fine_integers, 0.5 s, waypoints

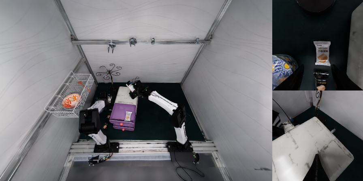R 403 107 240, 51 53 -68, 72 -70 0, 0. L 367 339 57, 37 1 -93, -13 -99 -6, 66. Camera -111 63 903, 64 -1 -77, -1 -100 0
40336,10741,24009,-24202,-10174,-10494,0,36749,33876,5690,-30467,2127,-5801,6612

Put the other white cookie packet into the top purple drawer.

40363,10736,23126,-24398,-10217,-10310,0,40182,32054,4282,-31278,2040,-4067,6632
